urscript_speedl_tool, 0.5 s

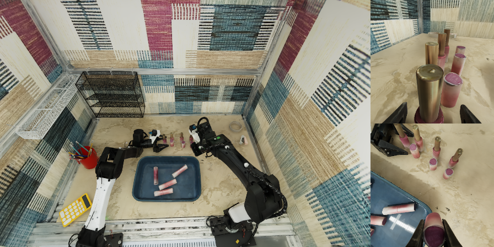R 73 734 475, -27 85 46, 87 0 50, 24. L -114 885 618, 95 16 26, 27 -1 -96, 68. Camera 911, 1 75 66, 100 -2 0

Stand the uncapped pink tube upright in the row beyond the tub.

speedl(in_tool([0.000, 0.000, 0.000, 0.00, 0.00, 0.00]), a=5) # right
rq_move(255) # right
speedl(in_tool([0.002, 0.001, 0.003, 0.00, 0.00, 0.00]), a=5) # left
rq_move(70) # left
